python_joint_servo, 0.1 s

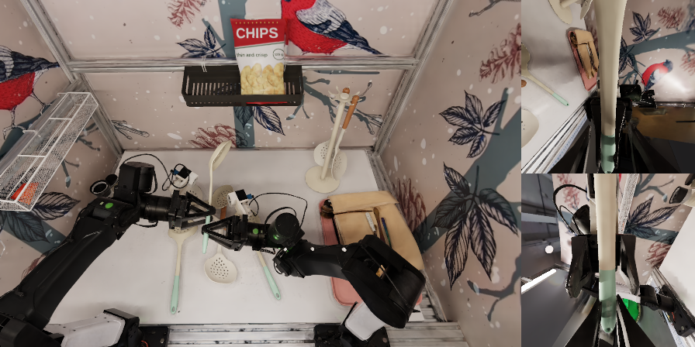R joints 49 90 37 71 -41 92, 191 72 292, -1 97 24, 16 24 -96, 19. L joints -17 70 62 -35 67 -40, 227 72 302, 1 -96 -27, -17 -27 95, 45. Camera -113 -56 874, 64 0 -77, -1 -100 0
right.servo_j([0.856, 1.573, 0.642, 1.244, -0.708, 1.611])
right.gripper.move(0.019)
left.servo_j([-0.296, 1.217, 1.079, -0.604, 1.170, -0.692])
left.gripper.move(0.045)

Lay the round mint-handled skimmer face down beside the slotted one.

right.gripper.move(0.000)
left.servo_j([-0.296, 1.218, 1.079, -0.604, 1.170, -0.692])
left.gripper.move(0.042)
